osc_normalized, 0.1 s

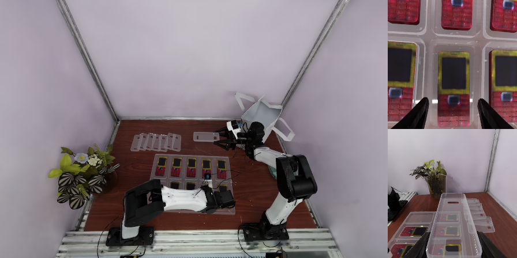R 365 -90 258, 6 100 -1, 100 -6 -3, 54. L 153 -47 52, 48 -8 -87, -4 -100 6, 62. Camera -127 56 903, 65 -5 -76, -4 -100 3

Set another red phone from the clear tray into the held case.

[0.000, 0.000, 0.000, 0.000, 0.000, 0.000, 0.72, 0.001, 0.002, -0.012, 0.011, 0.000, 0.000, -0.31]
